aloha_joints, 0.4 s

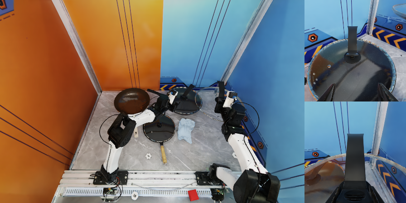R joints -11 61 42 12 -2 0, 371 -375 302, 98 -17 -13, -17 -99 0, 37. L joints -41 120 86 17 3 0, 458 -109 199, 68 -67 -29, -70 -72 1, 58. Camera -145 43 885, 66 2 -75, 1 -100 -1
[-0.720, 2.096, 1.509, 0.305, 0.055, -0.004, 0.65, -0.196, 1.068, 0.725, 0.202, -0.035, -0.007, 0.41]

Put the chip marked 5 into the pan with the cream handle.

[-0.766, 1.729, 1.314, -0.361, 0.065, 0.089, 0.64, -0.197, 1.065, 0.722, 0.228, -0.036, -0.002, 0.00]
